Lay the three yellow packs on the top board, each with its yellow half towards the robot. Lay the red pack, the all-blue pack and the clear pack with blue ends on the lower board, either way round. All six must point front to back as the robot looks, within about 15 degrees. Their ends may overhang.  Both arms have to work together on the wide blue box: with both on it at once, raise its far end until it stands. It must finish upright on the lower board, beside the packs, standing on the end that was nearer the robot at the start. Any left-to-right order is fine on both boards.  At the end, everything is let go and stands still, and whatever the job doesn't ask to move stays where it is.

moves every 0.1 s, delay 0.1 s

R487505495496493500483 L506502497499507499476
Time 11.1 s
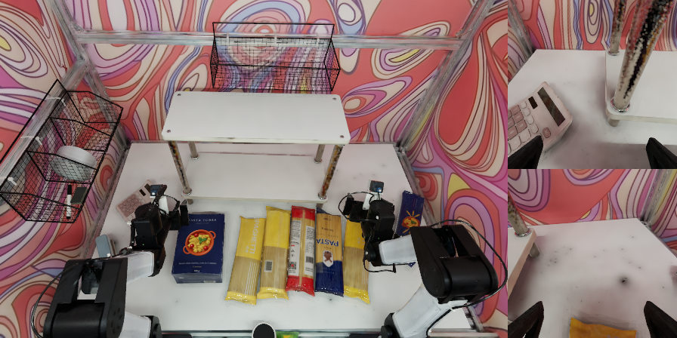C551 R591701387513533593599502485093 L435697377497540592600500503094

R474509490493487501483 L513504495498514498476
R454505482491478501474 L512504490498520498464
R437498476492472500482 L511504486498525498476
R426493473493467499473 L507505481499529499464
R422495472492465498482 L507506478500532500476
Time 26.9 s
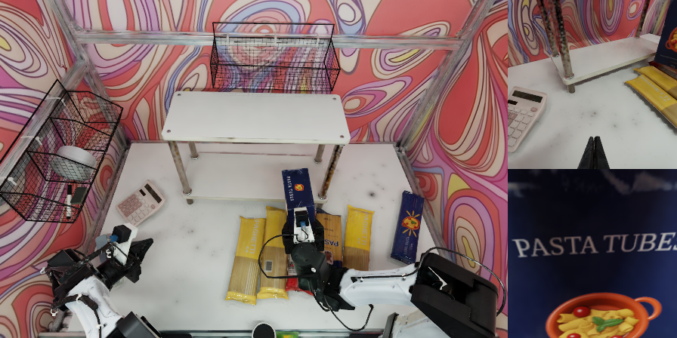C551 R534682357498515599599486504065 L433684338550532580585501447000

R507460505510506517490
R506462505510505516490
R504467504509504514490
R501478502506502511490
R498489501504500506490
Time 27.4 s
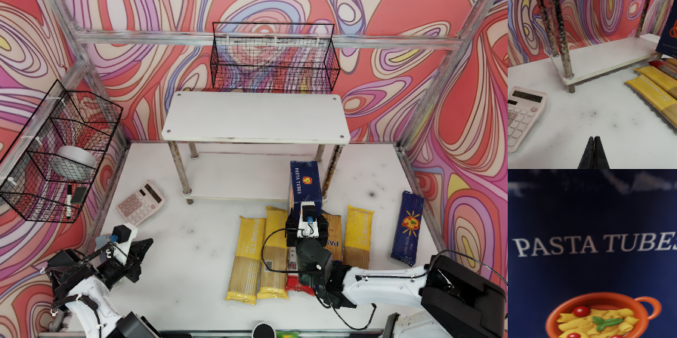C551 R536674358503508600600496497065 L433684338550532580585501447000

R497496500502498503490
R497499500
R497502500
R497504500
R497505499499498498490
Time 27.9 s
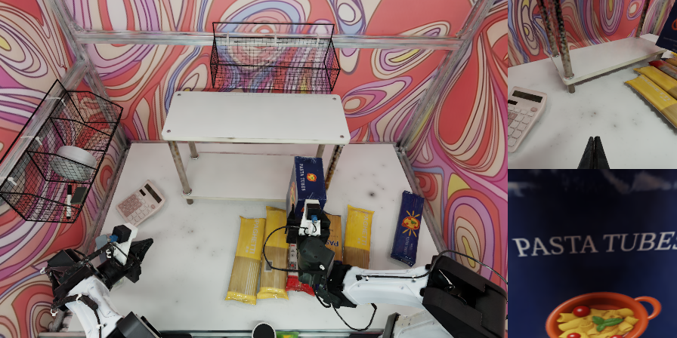C551 R536671359504505600600502496065 L433684338550532580585501447000

R497505499499498498490
R498505500499498498490
R498505500499498498490
R499505499
R500505499
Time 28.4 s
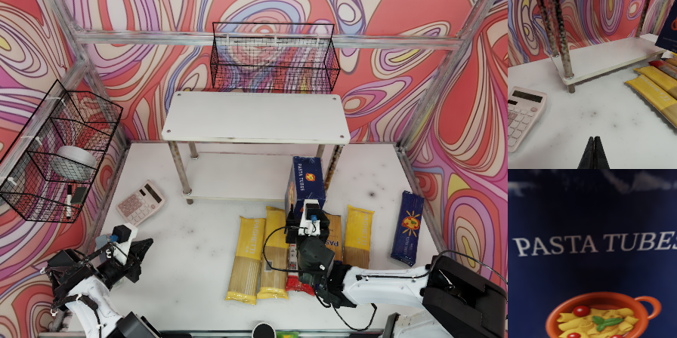C551 R535671359502505600600502498065 L433684338550532580585501447000

R501504499
R501503500
R500502500
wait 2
R495500509500497500490
R491499518500494501490
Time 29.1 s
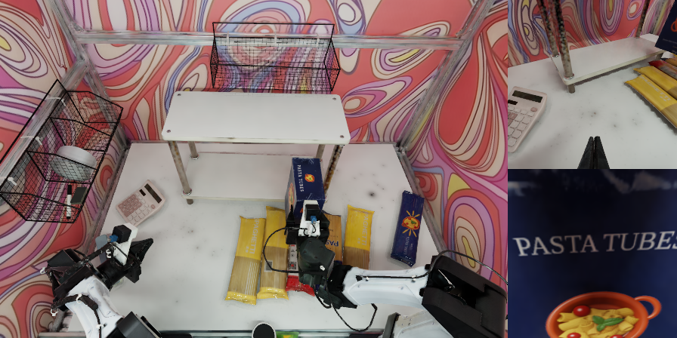C551 R535672359501505600600501499065 L433684338550532580585501447000

R493499537501494501490
R495496551501496502490
R496490562503497503490
R495486566504497504490
R494485564506497505490
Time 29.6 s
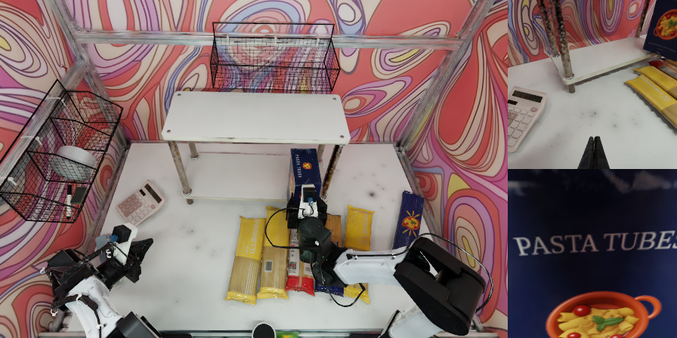C551 R537678375502511599600496499065 L433684338550532580585501447000

R494485562506498506490
R494486553507498506490
R495488545507498505490
R496494532506498504490
R496499524505499504490
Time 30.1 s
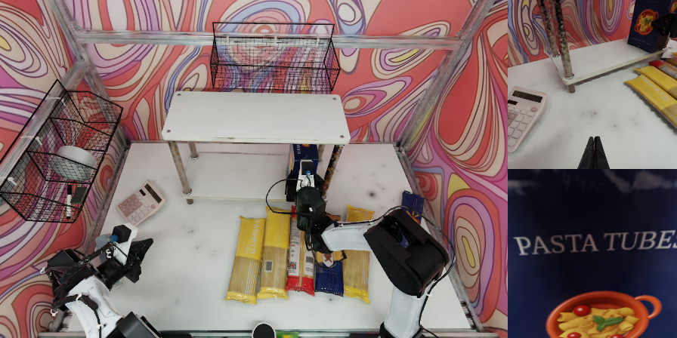C551 R539680397503509600600498497065 L433684338550532580585501447000

R496504515504499502490
R496509510502499501490
R497508506
R497507505
R497507504498499499520
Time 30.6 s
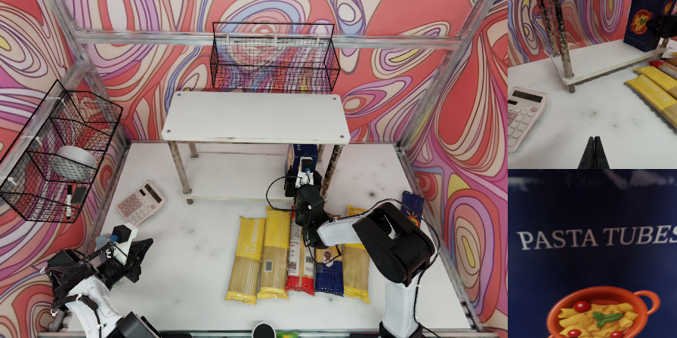C551 R538681402503504600600501497065 L433684338550532580585501447000

R497507504498499499520
R497508504497499499517
R499516502494499497500
R499521491493499496500
R499521481493499496500
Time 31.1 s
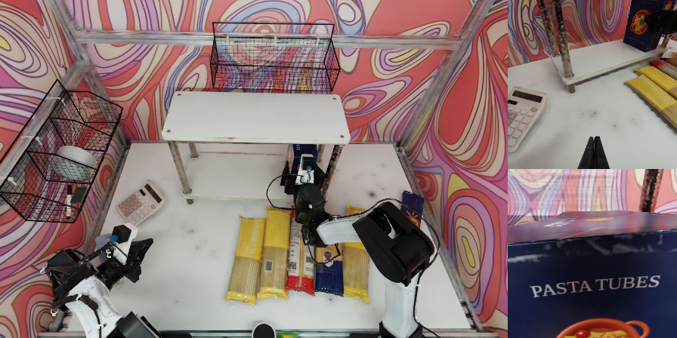C551 R538678402503500600600504498084 L433684338550532580585501447000

R498521458493499496500
R498514438494500497500
R504510430490501499500
R514510433486503501500
R529524443477506500500
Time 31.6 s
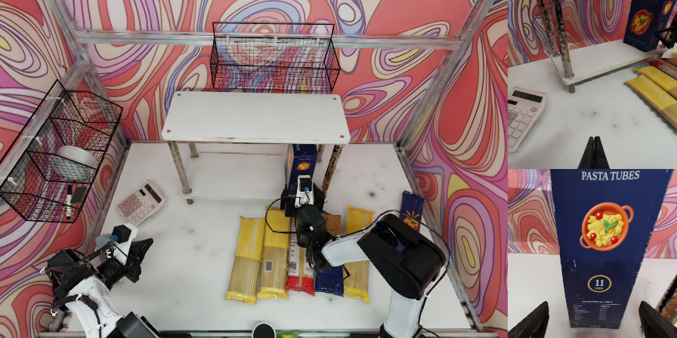C551 R537685385498510600600499502084 L433684338550532580585501447000

R536543447468507497500
R539557445461506495500
R540565440457505493500
R540563436457505495496
R539559434458505497500
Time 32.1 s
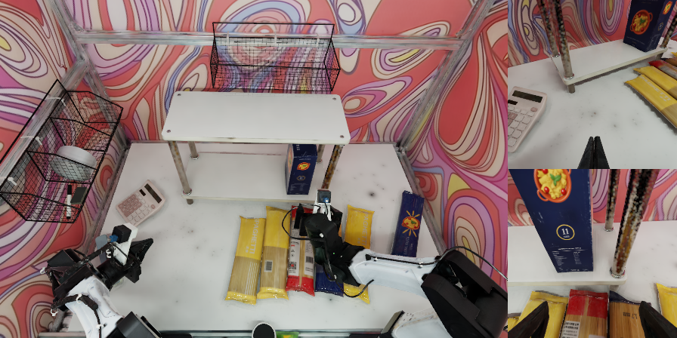C551 R547690368502538592600504496083 L433684338550532580585501447000

R535551441464506501495
R533544449470507504500
R528551460477506501500
R525558468482506498500
R521559473485503494500
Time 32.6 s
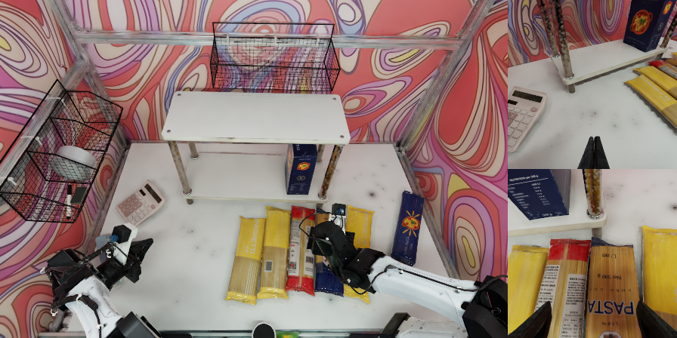C551 R555702353503565576599509489079 L433684338550532580585501447000

R517553478487502493500
R512538486492502495500
R508530491496502497500
R507524492497502498500
R505525490496500499500
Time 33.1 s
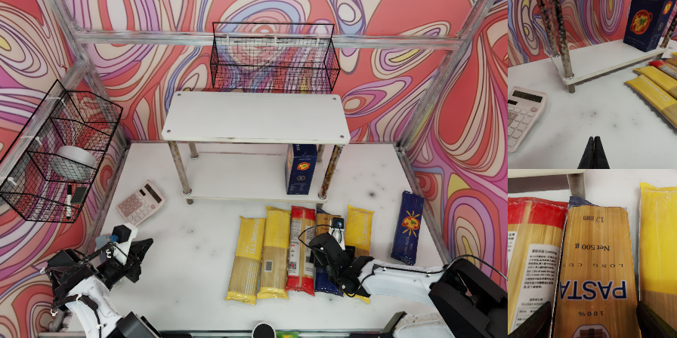C551 R560717350510571570599501485079 L433684338550532580585501447000

R517525484493501497506
R529528479491502493506
R540528473489503490513
R553527469487505484510
R554525467486505483506
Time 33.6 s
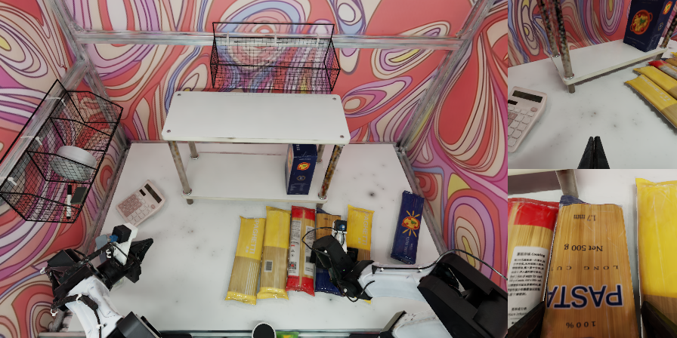C551 R563719351509568573598505483093 L433684338550532580585501447000

R550525466485504483500
R534516471486501486500
R521507475487499489500
R509493478489497493500
R498480482492496497500
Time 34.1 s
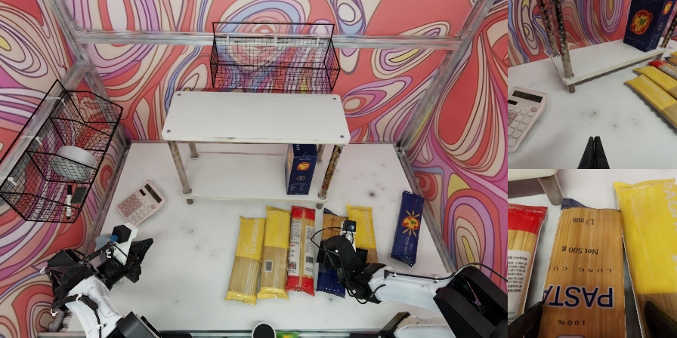C551 R567717349510570571598504482093 L433684338550532580585501447000

R493477482493496497500
R492480479493497496500
R498493475491499494500
R505500475490501493500
R511504480492502492500
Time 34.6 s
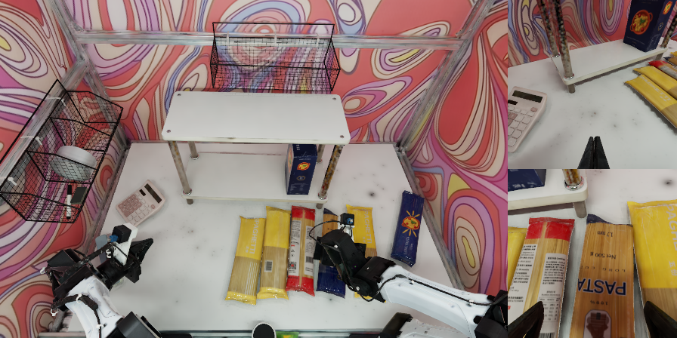C551 R561706347503570571599508488093 L433684338550532580585501447000

R512504484494503492500
R512505487496503493500
R512504490497502493500
R512503491498502494500
R511503492498502494500
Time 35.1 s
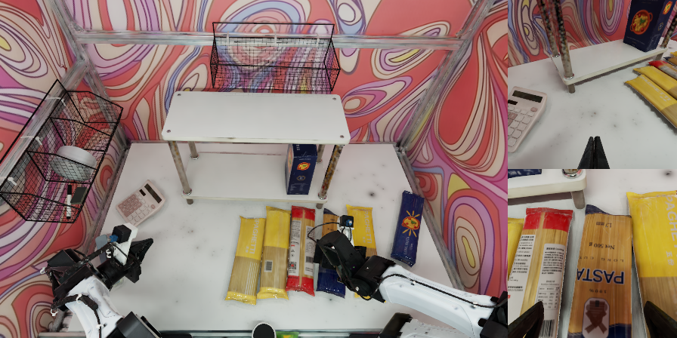C551 R561706345505573569599506487093 L433684338550532580585501447000

R510503492498502494500
R508504494497501495500
R506503496498501497500
R503501498
hold
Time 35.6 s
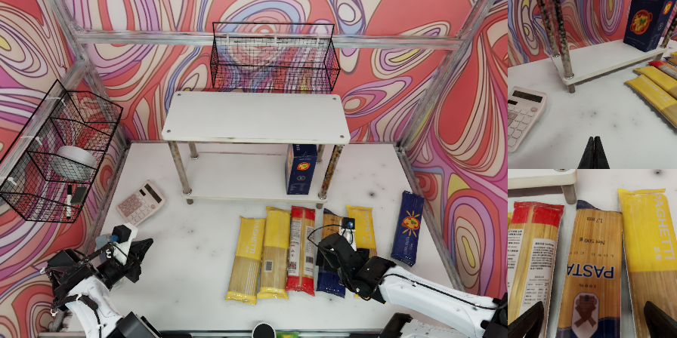C551 R563707343509574567599501485093 L433684338550532580585501447000

hold
hold
hold
R495504498500505501500
R492509496500510501500
R492516497500510500500
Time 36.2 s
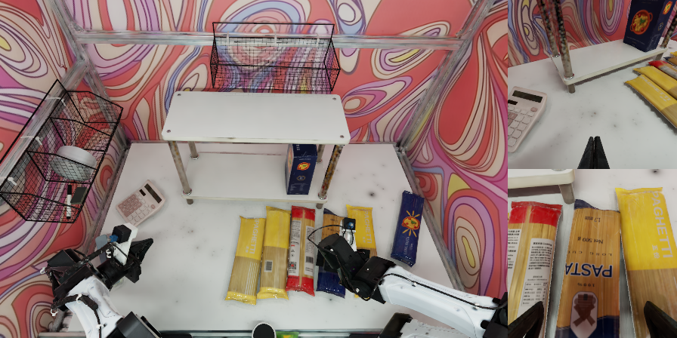C551 R562708342511574567598501482093 L433684338550532580585501447000

R498521498500508500500
R503526500501505500500
R502532501502503501500
R502534500
R500529501
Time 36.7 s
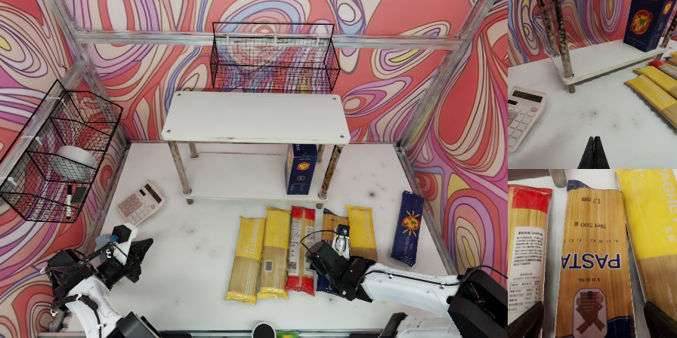C551 R562717341516575565597499476093 L433684338550532580585501447000

R497521503503500502500
R497519503503500502500
R497520501
R497523498498498502500
R496523495496497502500
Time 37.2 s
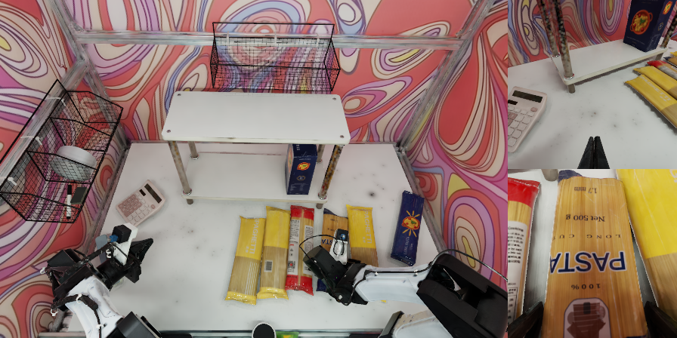C551 R562722344518570569596501473093 L433684338550532580585501447000

R498525492494496501500
R498526489492496501463
R498525487491495501463
R497521486489495502477
R498518484488495503480
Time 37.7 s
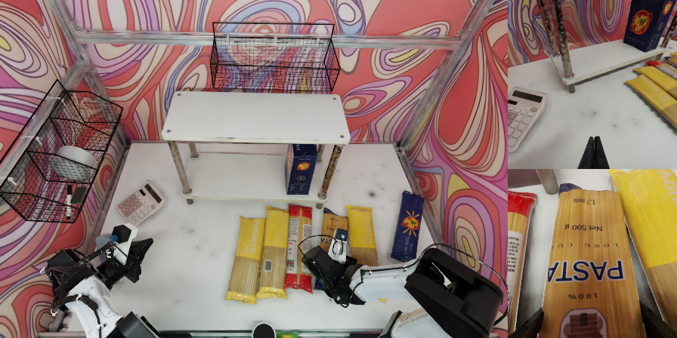C551 R563722346521566573596501471076 L433684338550532580585501447000

R498513484488495503481
R498507484488495503481
R497495485490495502490
R496483488493496502490
R494466486497498502490
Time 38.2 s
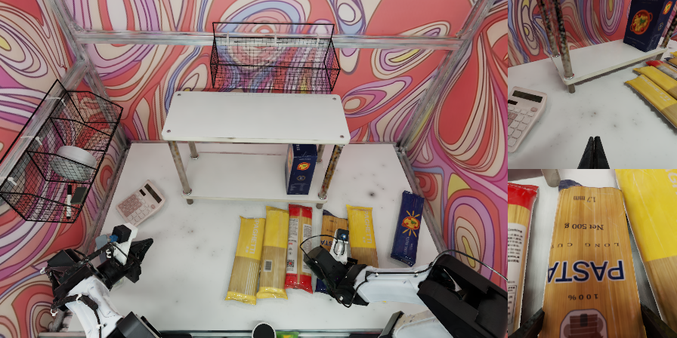C551 R563720342517571568597501474076 L433684338550532580585501447000

R491451484501500502490
R483436486506505501490
R480430488510510499490
R467436494511511496490
R458445499511509495490
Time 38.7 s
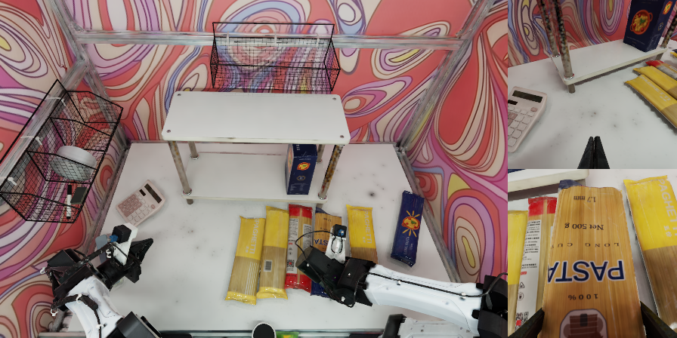C551 R552702336512572568597506477076 L433684338550532580585501447000

R446458505510501496490
R437464508510494498490
R432468511510488499490
R426471512510484499490
R428478511509481498490
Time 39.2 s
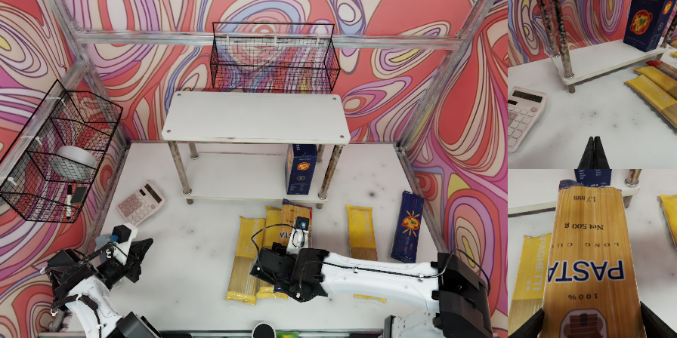C551 R525690335507571570598507484076 L433684338550532580585501447000

R428482509508479497490
R438487507506481497490
R445490506505483497490
R459491505503486499490
R468492504503490499490
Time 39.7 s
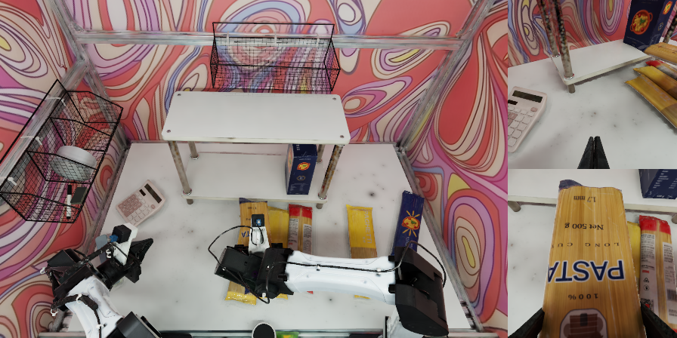C551 R501690336494570571600500508076 L433684338550532580585501447000

R478490504503493501490
R483488504504496503490
R488487504504497504490
R488486504505498504490
R488486504505499505490
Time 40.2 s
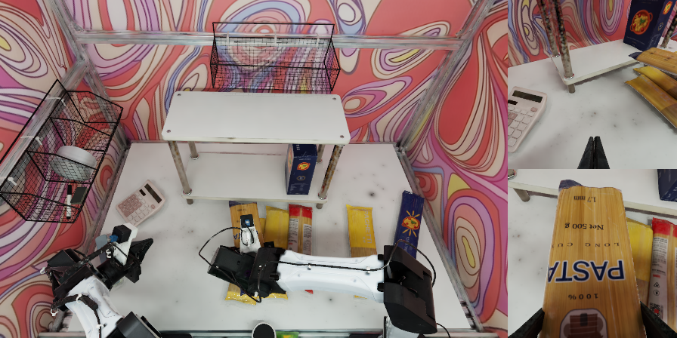C551 R499691336493571570599497513076 L433684338550532580585501447000

R488486504505499505490
R489486504505499505490
R492488505504500504490
R496491504503501502490
R500494504503501501490
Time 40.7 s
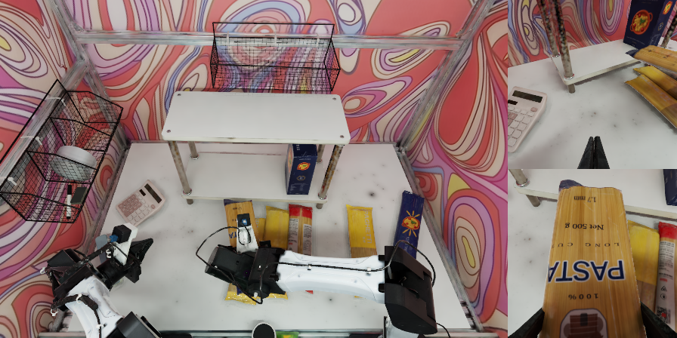C551 R495689337488569571599501515076 L433684338550532580585501447000

R502496503
R503499502
R504500501
R503501501
R503501500
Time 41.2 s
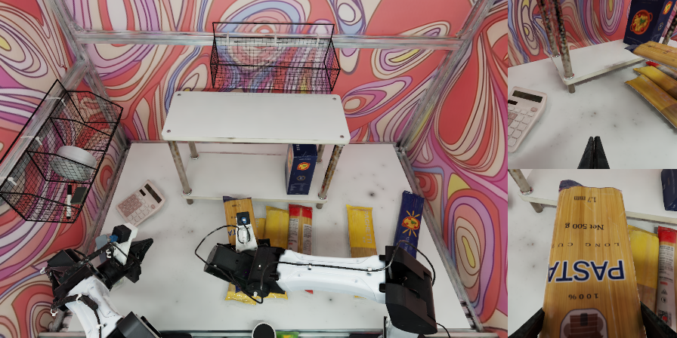C551 R495688337489568573599501514076 L433684338550532580585501447000

R502501500
R502501500
R497501508499499501490
R492502516499498502490
R490503534
R490506551498500501490
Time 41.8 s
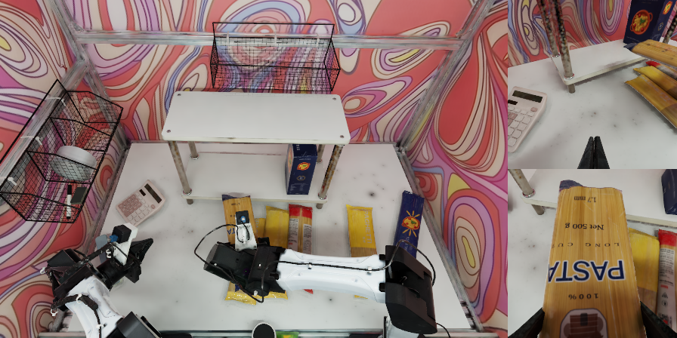C551 R495687339488567574599501515076 L433684338550532580585501447000

R489509564497501501490
R486510567496500501490
R483509566496499502490
R481509564496499503490
R481510564496499504490
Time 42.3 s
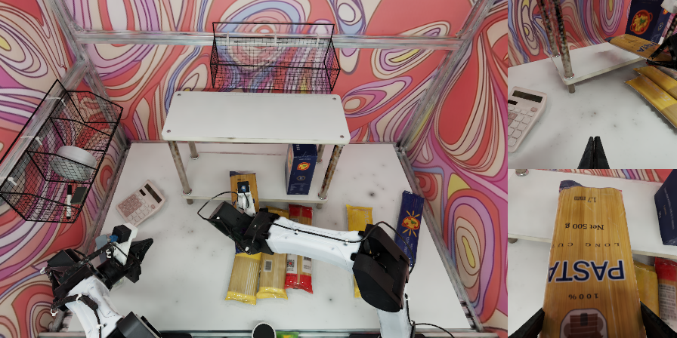C551 R496691365497567574600496507076 L433684338550532580585501447000

R483512564496500504490
R486515563496501504490
R488517561496502503490
R489521554496501504490
R488523548496501505490
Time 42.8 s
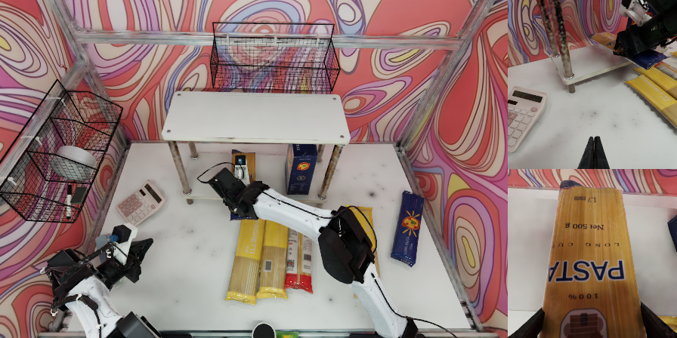C551 R493697395504566575600496498076 L433684338550532580585501447000

R489522535496500505490
R488519526497498506490
R491518515496497505490
R491517510496497505490
R490511507497497506490
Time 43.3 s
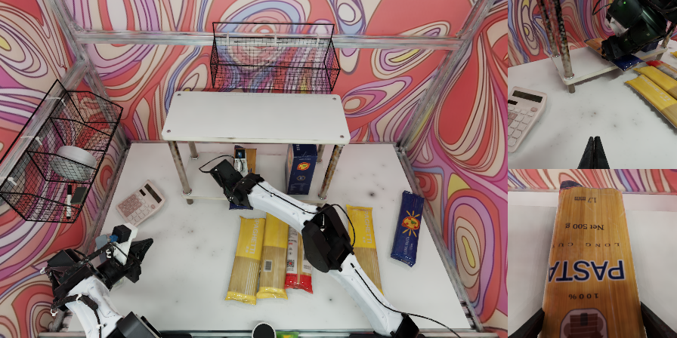C551 R492705405507566575600496495076 L433684338550532580585501447000

R492511505497497505490
R493510504496497505514
R493510504496497505512
R493510503496497505509 L500504505498499503514
R495517500494496503500 L500507510496498506509
